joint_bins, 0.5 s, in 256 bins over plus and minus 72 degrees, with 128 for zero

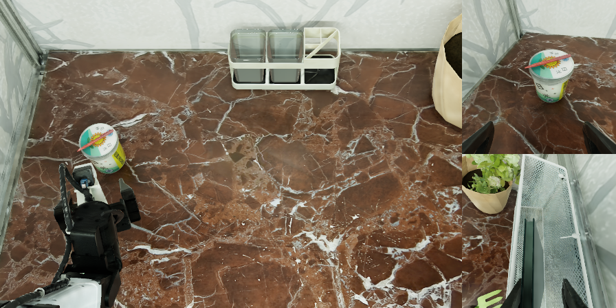R joints -47 81 104 -66 -21 -47, 280 -519 387, 73 -26 -63, -2 -93 36, 38. L joints -1 90 23 40 -23 -5, 377 348 91, 84 33 -42, 33 -94 -9, 94. Camera 0 -3 1043, 43 10 -90, 6 -100 -8

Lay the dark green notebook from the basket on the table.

128 129 129 127 127 128 0 128 128 128 128 128 128 255
